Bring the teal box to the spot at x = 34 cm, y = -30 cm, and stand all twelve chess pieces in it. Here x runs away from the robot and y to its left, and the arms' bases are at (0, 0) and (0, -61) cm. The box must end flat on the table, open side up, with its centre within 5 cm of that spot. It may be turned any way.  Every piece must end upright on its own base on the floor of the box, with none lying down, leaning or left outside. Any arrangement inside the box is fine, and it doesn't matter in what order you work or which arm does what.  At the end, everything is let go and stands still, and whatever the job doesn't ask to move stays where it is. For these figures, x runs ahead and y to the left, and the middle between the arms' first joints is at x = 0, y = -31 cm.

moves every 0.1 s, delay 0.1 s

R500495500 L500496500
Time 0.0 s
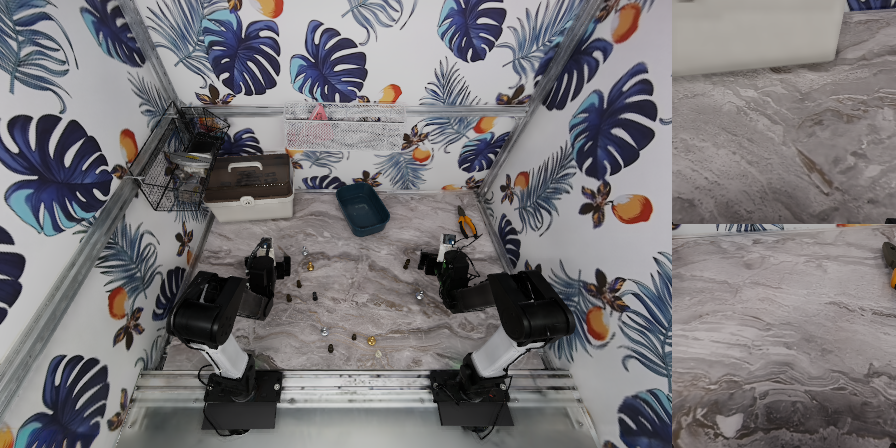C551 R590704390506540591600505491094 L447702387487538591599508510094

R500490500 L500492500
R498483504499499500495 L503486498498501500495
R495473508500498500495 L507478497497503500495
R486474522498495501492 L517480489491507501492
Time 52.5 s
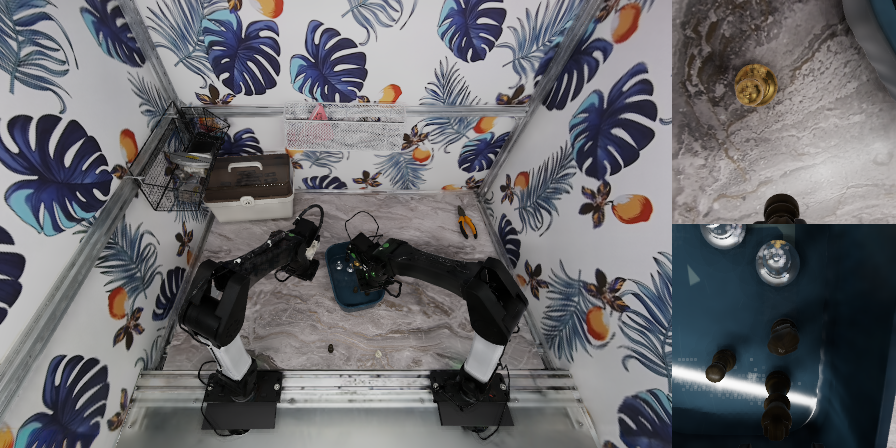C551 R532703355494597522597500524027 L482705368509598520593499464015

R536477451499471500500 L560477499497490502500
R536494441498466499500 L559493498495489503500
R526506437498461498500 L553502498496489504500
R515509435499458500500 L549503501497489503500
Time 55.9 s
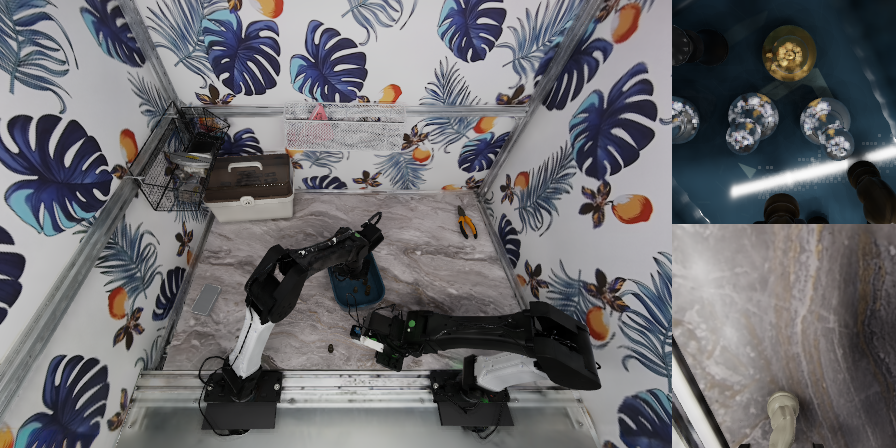C551 R537716307481598507535500594027 L517713370502598517597502475015

R494508502 L504510505502500497500
R497506501 L503505503
R499505501 L502503502
R501506500 L501502501
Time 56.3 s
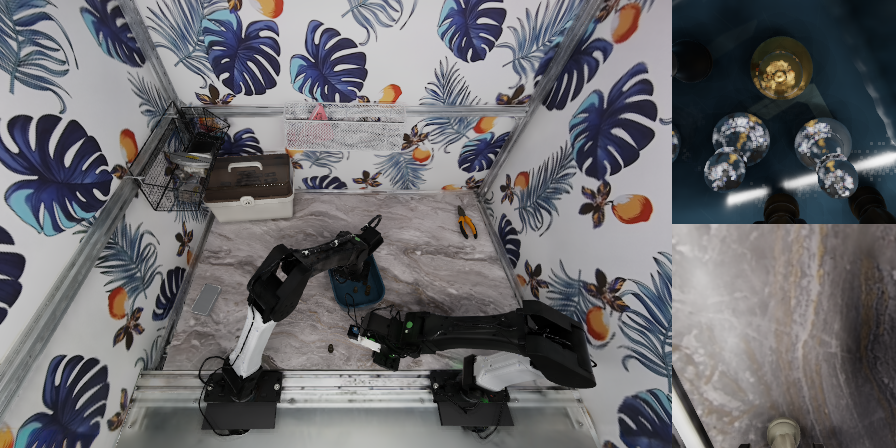C551 R535717308478597508535501594027 L518716371504598519597501476015

R502506500499500498495 L500502500
R502505500499500499495 L499502500
R501503500499501499492 L499504499
R500501500500501500492 L500504499
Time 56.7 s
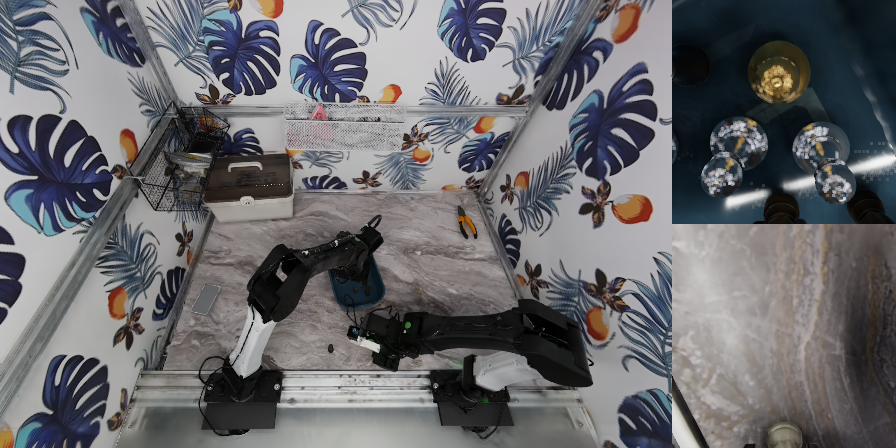C551 R535718308479597507535501594021 L519716371505598519597500476015

R500500500500500500492 L501503499
R500500501500501500493 L501502500
R500500501500501500494 L500502500500500500514
R500499501500500500495 L500502500500500500514
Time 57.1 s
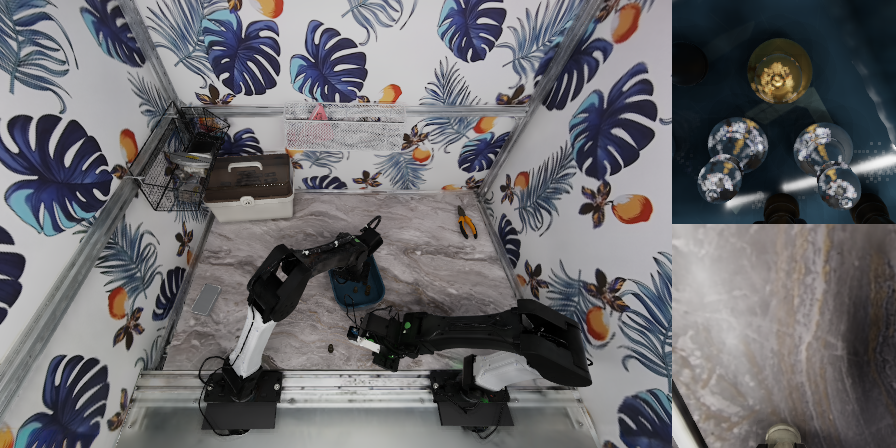C551 R535719308479598507535501594012 L519717371505598520597500476017

R500493500500500500495 L500496500500500500509
R500488500500500500495 L500490500
R501474502500499500506 L499476499
R502461506500497501500 L499463499
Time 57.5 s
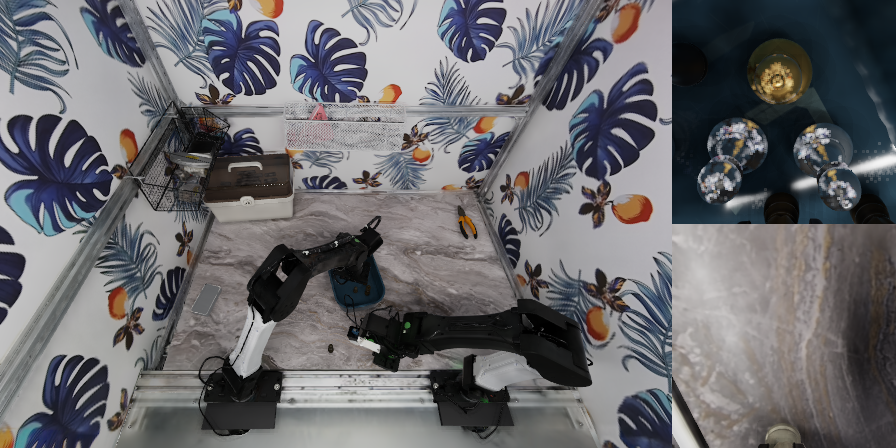C551 R536718307480598507535501594011 L518717371504598519597500476028

R504450517501491502500 L497449502
R510448526501485501500 L494439502501502499500
R513455536500477498500 L479438503501506499500
R512463540500469496500 L467439505501509499500
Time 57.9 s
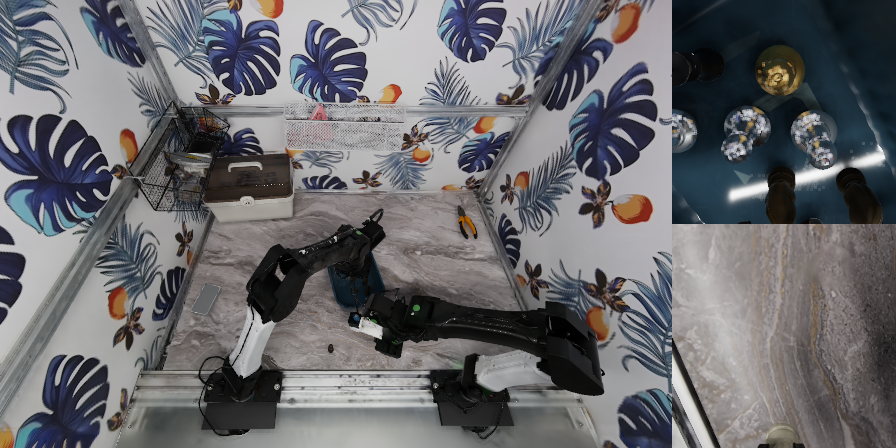C551 R535705315476597507530501595011 L519708371504598518597501475028

R500476544499463496500 L450452509501513499500
R490489544499458496500 L442465512501516499500
R475497543498457497500 L438486511500520500500
R465497543498457499500 L439501509500523500500
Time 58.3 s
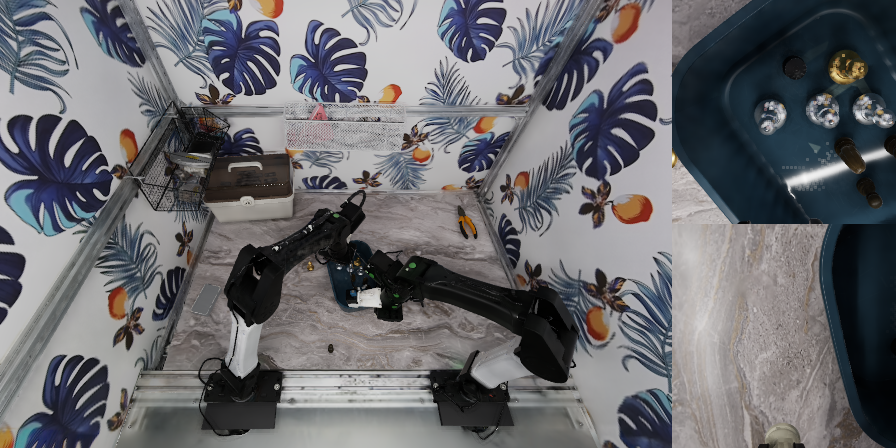C551 R533698332478598501502500600011 L503697376505598519594501467028

R456497540499460500500 L447511510501523499500
R455499536499464501500 L455512513503523497500
R465501523498472500500 L471505514505520496500
R476503513497479499500 L482499513506517495500
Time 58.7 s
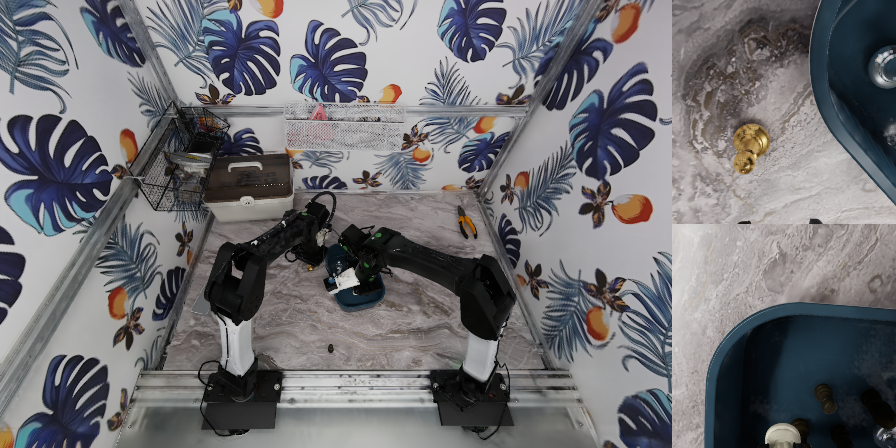C551 R517699348478597495467498594011 L483705377505599512588501453028

R491501501496487498500 L495491510507513495500
R499498495496492498500 L501488506506509495500
R503497492496495498500 L503486505505506496500
R503497493497497499500 L503485504504503496500
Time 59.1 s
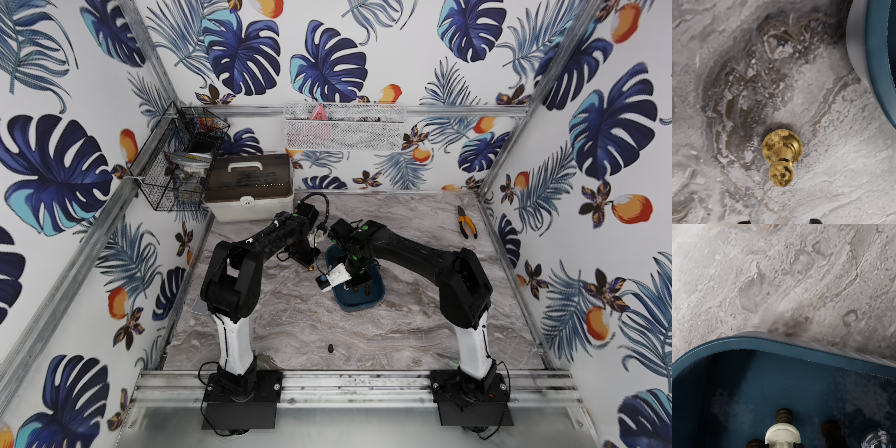C551 R513700352480598492456498590011 L480708379507599513583501444028

R501497495497498500500 L503484503504502496500
R501497496497499500500 L503484503504502496500
R501497496 L502486503504501496500
R500498497 L501491502502501498500
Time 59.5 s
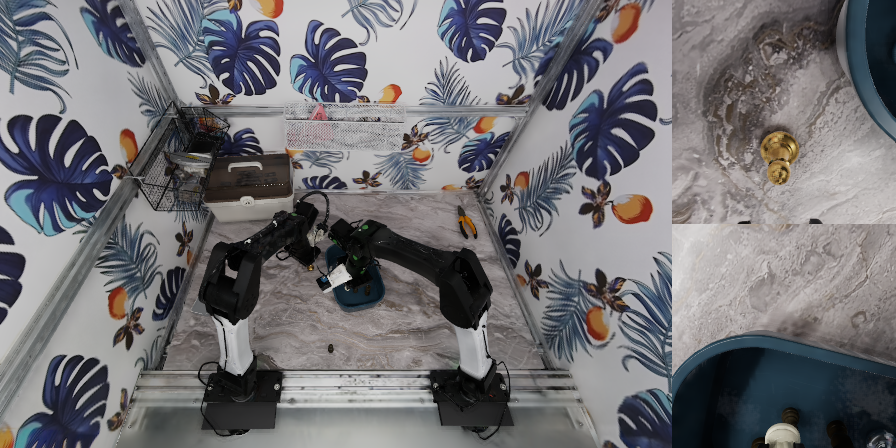C551 R513699351480598490454500589011 L480705380510598515581501442028

R500500498 L500497501
R500501499
hold
hold
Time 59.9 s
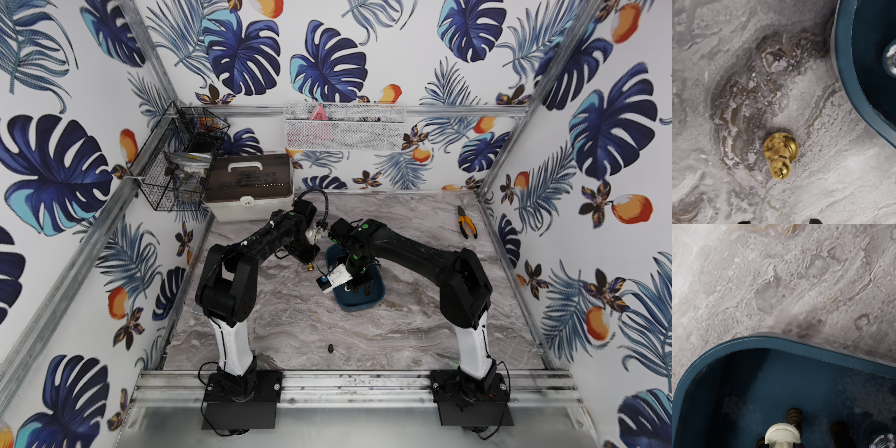C551 R513699350480597489454501589011 L481703380511598517581501441028

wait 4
R500509501 L501508502
R501518501 L502515503
R501530501 L503526505
R501537501 L503534506
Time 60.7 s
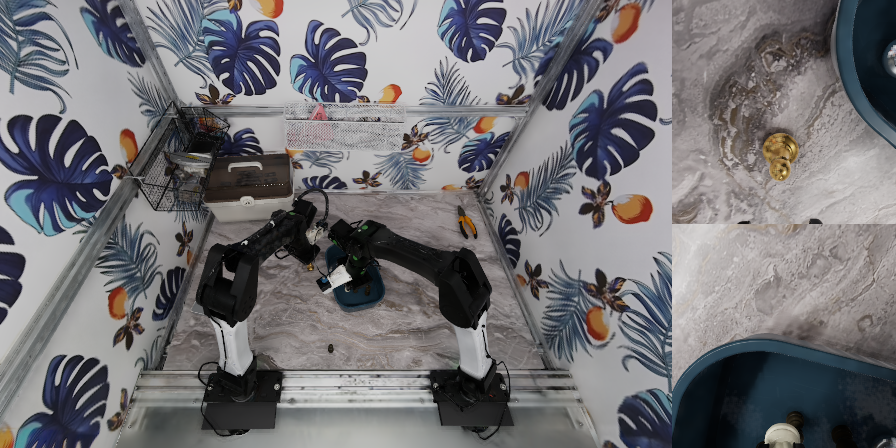C551 R514701350481597488454501589011 L481704381511598516581500441028

R499538502 L503536505
R497536504 L503534503
R496528505503500502500 L503525503
R496521505503500502500 L503519502
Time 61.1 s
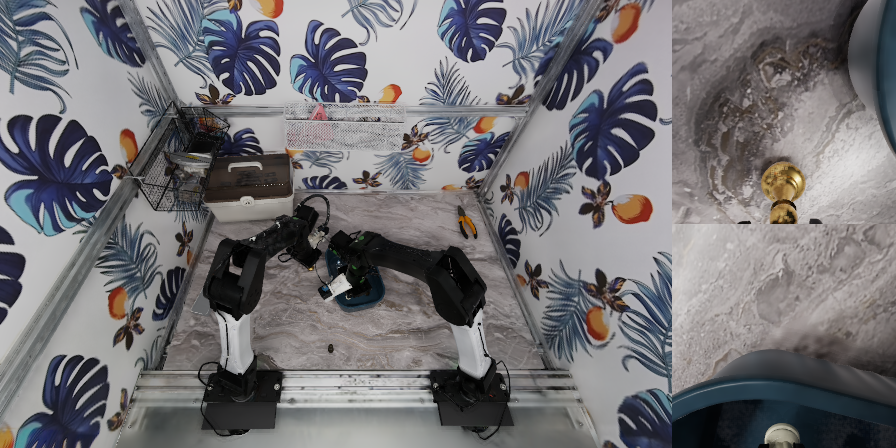C551 R514713349482598487454504589011 L481713382511598515581500441028

R497512504502500502500 L502514501
R498507503 L501512499
R500505502 L501512497
R501505500 L500512496
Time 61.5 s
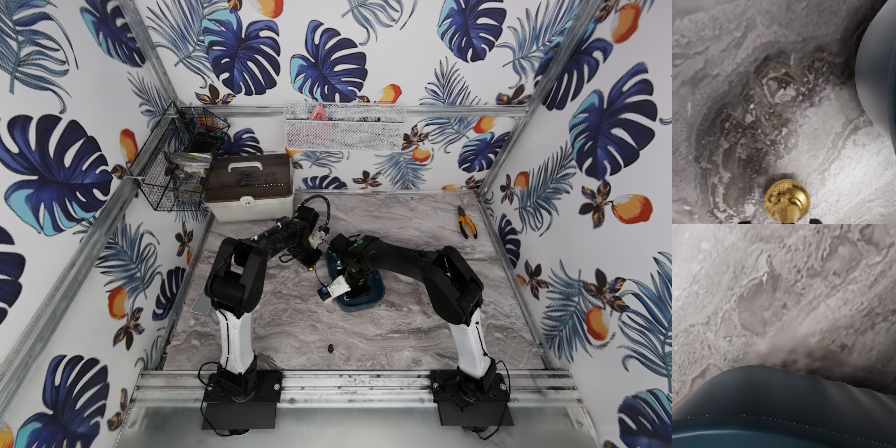C551 R513716350481597488454501589011 L482714384512598517581501441028

R502504500 L500512496499499500495
R502505499 L500512495499499500495
R502505499 L500510495499500501492
R502506500 L501505498499500500492
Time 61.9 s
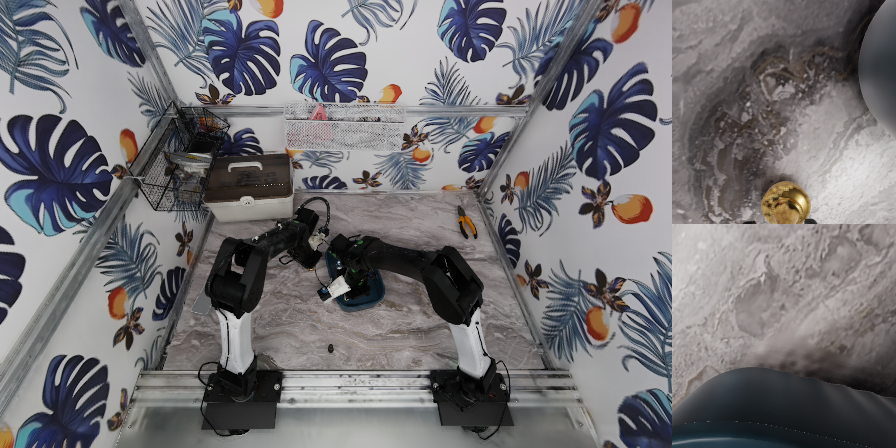C551 R513716350481597489454501589011 L481716383511598517581500441022

R501504501 L501501501500499500492
R501503501 L501500501500499500492
R500502501501500500517 L501499500500499500494
R501501501501500500517 L500499500500500500495
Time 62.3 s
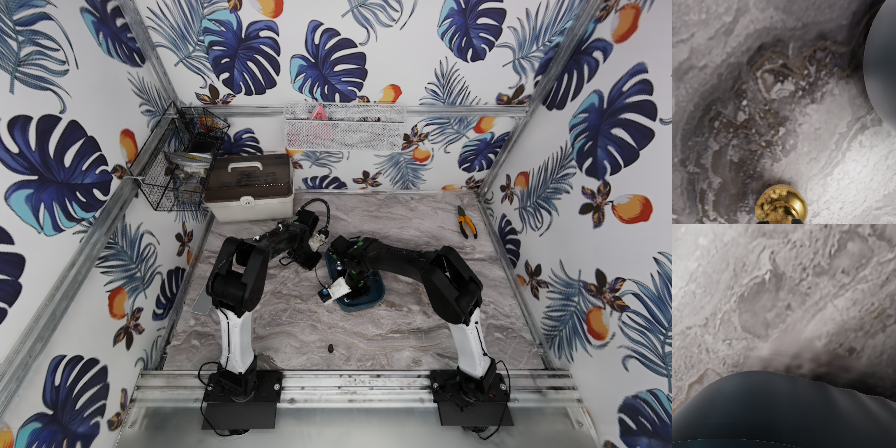C551 R514718350481597488454502589014 L481717383511598516581500442012

R501495501500500500511 L500493500500500500495
R501488501 L500487500500500500495
R501475500 L500474500500500500506
R501461501 L500460501
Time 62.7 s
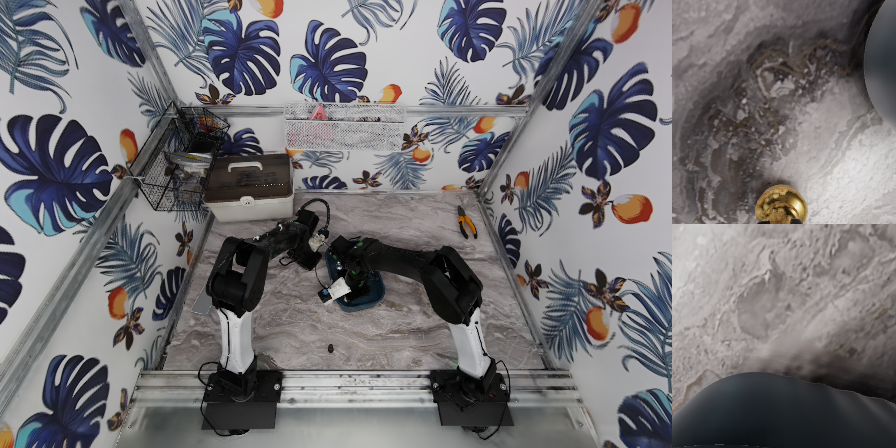C551 R514718350481597488453502588027 L481717382511598516581500442012

R499448499501502501500 L504448500501502500500
R499439495502503501500 L506440496502505500500
R497437480501510501500 L517441488501513500500
R495438467501517501500 L529445482501522500500
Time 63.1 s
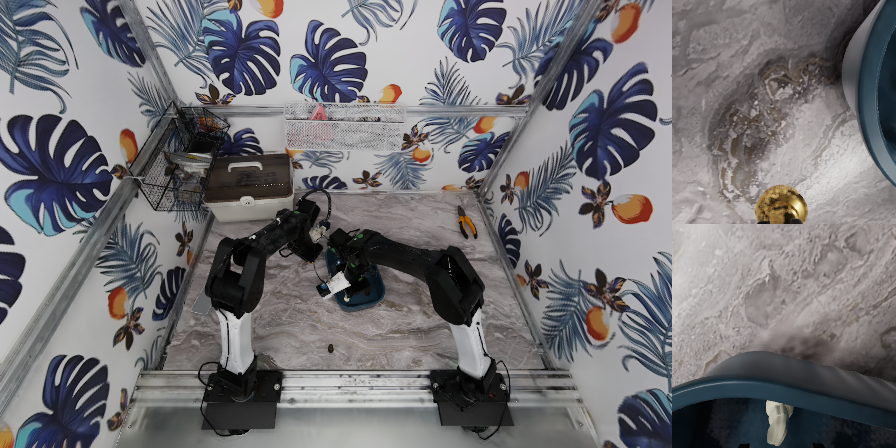C551 R513708350481597488455503589027 L483706384511598516581500441012

R490456450501526500500 L541463476500531500500
R487473441501532500500 L547479472499538500500
R488494437500539499500 L547493472499539501500
R484504441501543500500 L546501475499539501500
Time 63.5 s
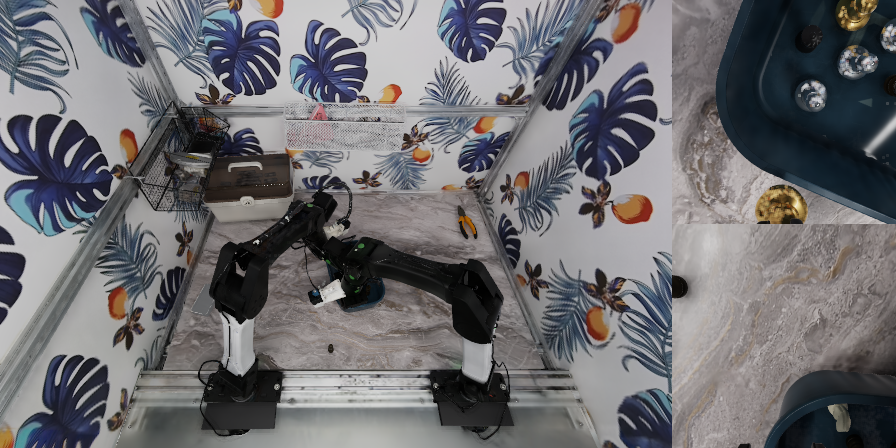C551 R510698333481598490472504596027 L497696379516598514561502420012

R480506451503544503500 L536505482499532501500
R478504458505543505500 L527505486499526500500
R480498472506536507500 L514499492499517500500
R482493483506530507500 L506495496500510499500
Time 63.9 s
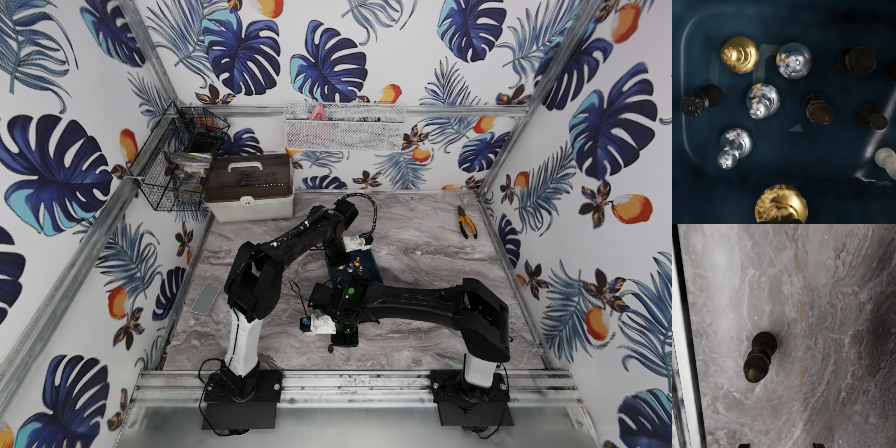C551 R507705313485599496505505600027 L510699373518598507534501406012

R486488496505521508500 L503494498500506499500
R490486504505515507500 L502494498499504499500
R493486506504509506500 L502494498499504499500
R494485505504506506500 L502494498499503499500
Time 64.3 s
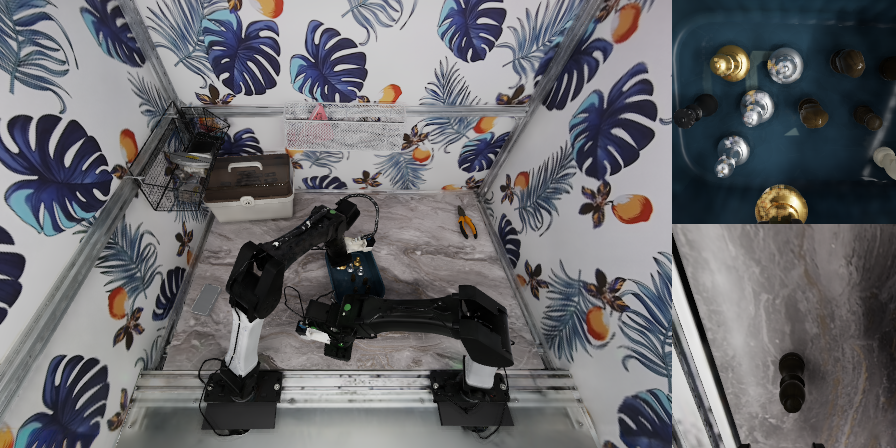C551 R504707309483599500523504597027 L511698373518598507529501404012

R494485504504504505500 L501496498
R495486504504503505500 L500499498
R495487503504502505500
R496490502503501504500
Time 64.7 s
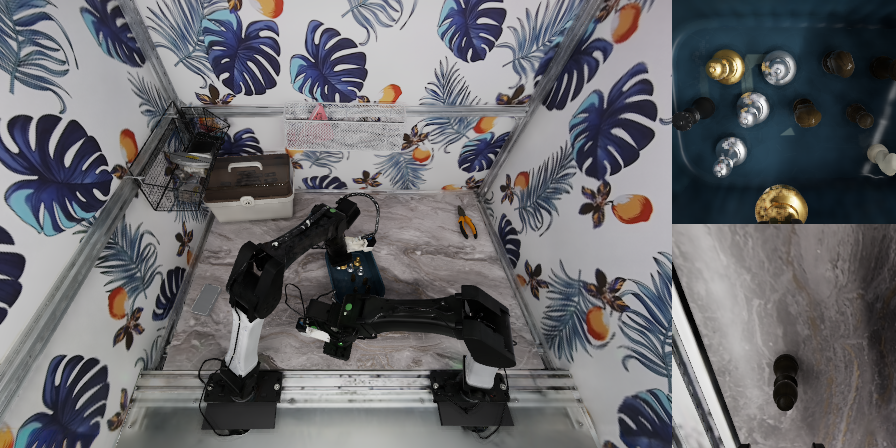C551 R504705310481598503527503596027 L511697372519598506527500404012

R498496501
hold
R501503500
R501502499
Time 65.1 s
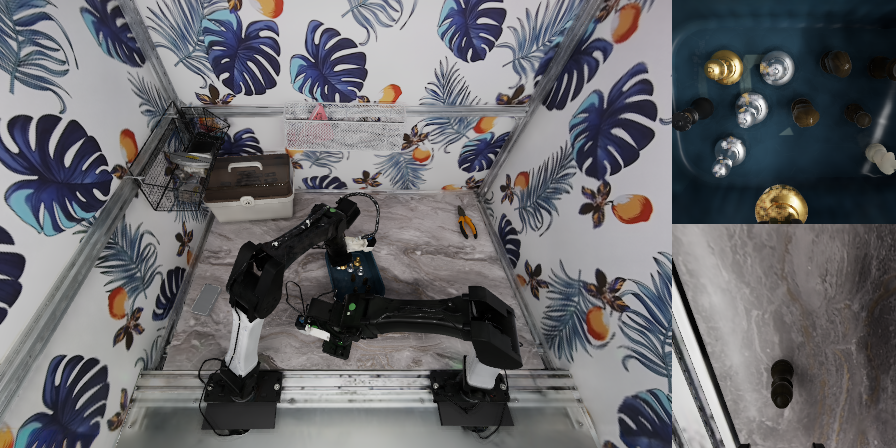C551 R503703310478597505527501596027 L511697372519598506527500404012

R500502499
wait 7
R499509500 L500509500
R498516501 L500517501
R496525501 L500529500
R495532502 L499538499
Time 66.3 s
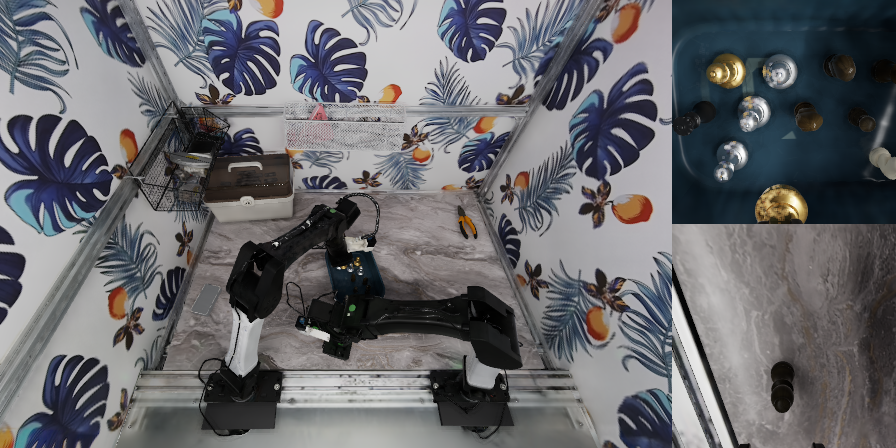C551 R503705310478597505527501596027 L512699373520598506527501404012

R493532503 L499541500
R493527503 L501538502
R492518503 L502530503
R493513503 L501523503
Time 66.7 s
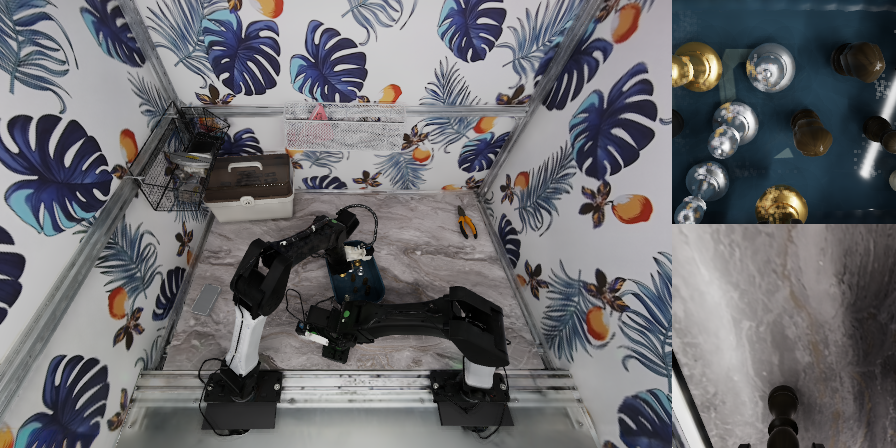C551 R502713310479598505527501596027 L511710372518598504527499404012

R495509502 L501514502
R498507502 L500509501
R500506501 L499506499
R501506501 L498506498
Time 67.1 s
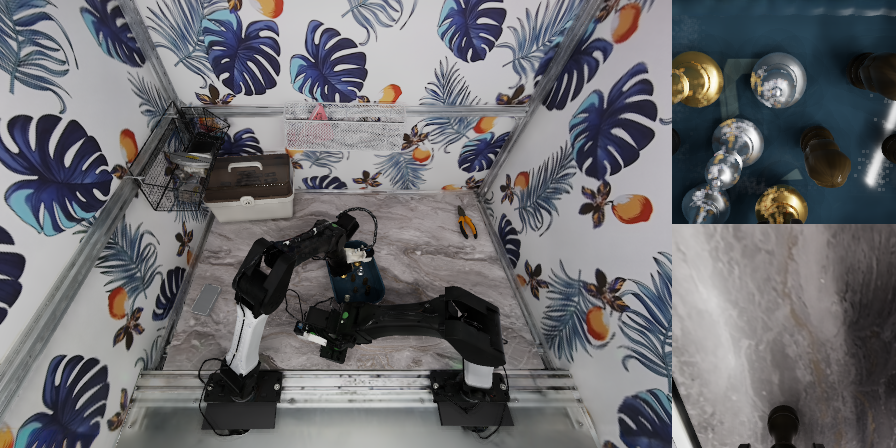C551 R500715311477597505527501596027 L512714373519598506527500404012

R501506501499500498495 L497506497
R502506501499500498495 L497506496
R502505501500500498492 L497507497
R501502501500500499492 L498506498
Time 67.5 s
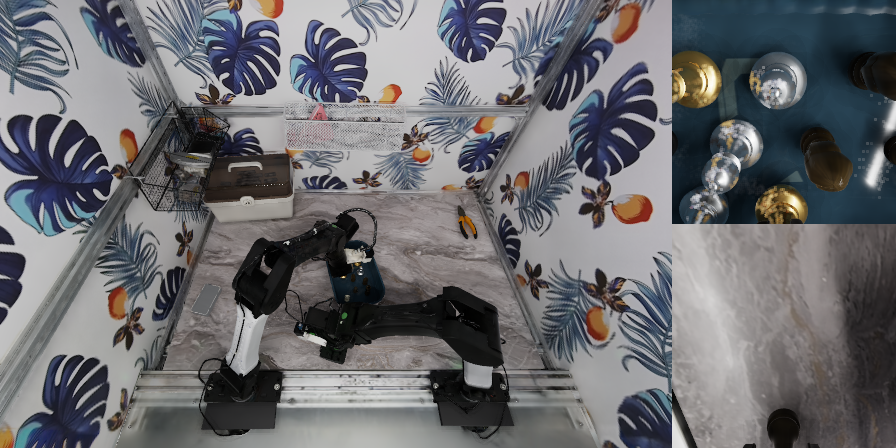C551 R500716310478597505527501596023 L512714373520598506527501404012

R500500501500500500492 L499504500
R500500501500500500492 L500503500
R500500500500499500494 L499503500500500500514
R500500500500499500494 L499503500500500500513
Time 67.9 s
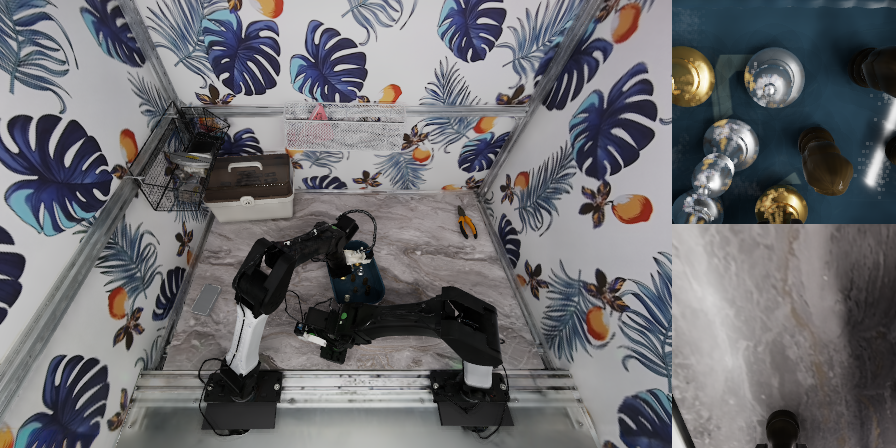C551 R500716310478598505527501596013 L512715373519598506527500404014

R500494500500499500495 L499496499500500500508
R500488500500500500495 L499490499
R505475502500501500506 L499476499
R509462505 L499463499
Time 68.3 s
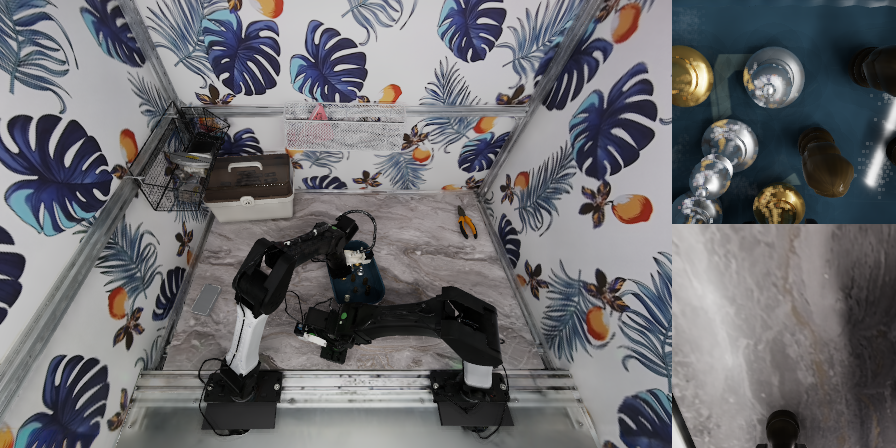C551 R501716310479598505527501596013 L511716372519598505527500404024

R525449515501504501500 L496449499501497500530
R539439526501508503500 L492440497502494499530
R554442538501512503500 L475441489501485499534
R564453542500513501500 L462443484501476499519
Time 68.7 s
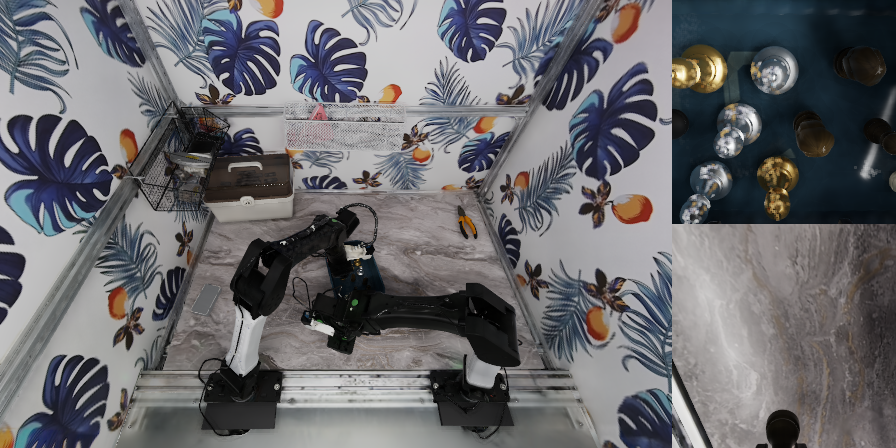C551 R507704316478597507532501595013 L511707372519598505529499404058

R563475544499514498500 L446458479501466500510
R555489545498515497500 L436474474500459501500
R534495547498515498500 L432487472499454502500
R517495548498515499500 L433491476501451501500
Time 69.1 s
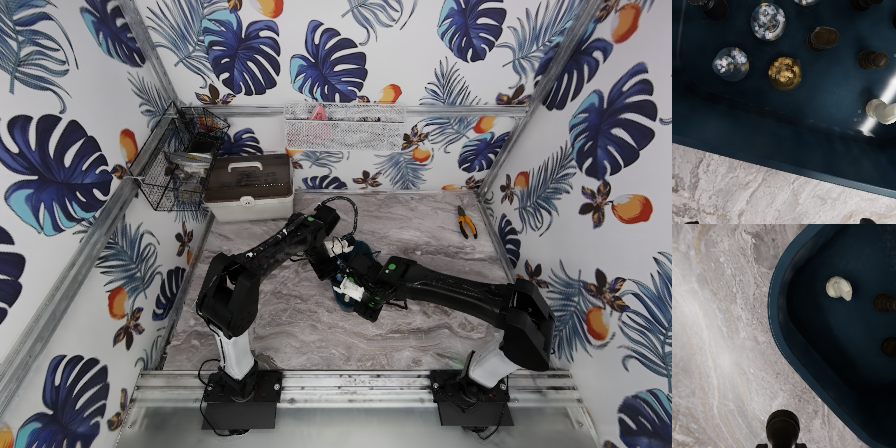C551 R525696335480597512551500586013 L494696365517598509557498418072

R492494548499514501500 L439490481503454500500
R474494550500515502500 L444489485505456500500
R464497543500515502500 L458489491505466500500
R461499539500515501500 L469491494505473501500
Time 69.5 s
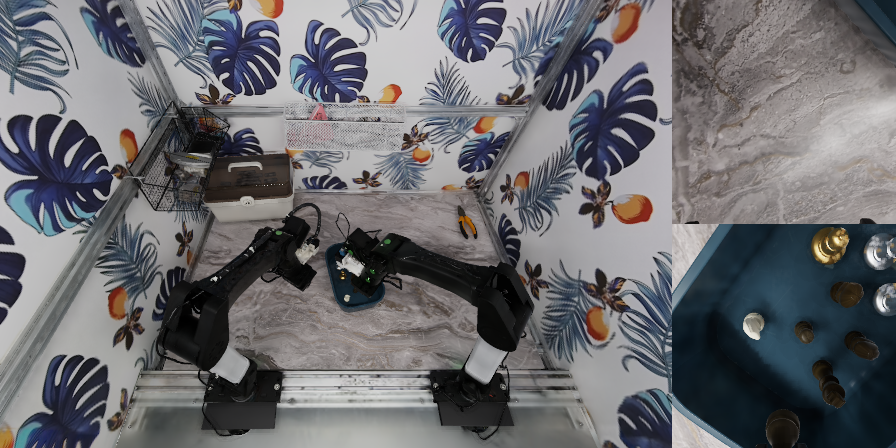C551 R522696351483598514563500578013 L474696356510599514587498450072

R469500528499513500500 L482492499504483501500
R476501519499511500500 L490493500504490501500
R490498508499508499500 L494492502504494501500
R498496502500506499500 L495492502504496501500
